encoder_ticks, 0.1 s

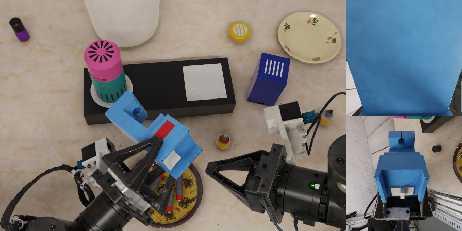R joints 50 39 42 -28 -16 84, 139 -69 273, 36 84 -40, -17 -37 -91, 0. L joints -74 77 13 75 -29 -108, 169 2 237, 70 -69 16, 16 38 91, 64. Camera 3 -2 745, 41 -2 -91, -1 -100 2
2615,2494,2523,1732,1868,2999,0,1200,2928,2193,2897,1713,823,64

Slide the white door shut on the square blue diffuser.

2542,2457,2483,1725,1799,2879,15,1200,2928,2193,2897,1713,823,23
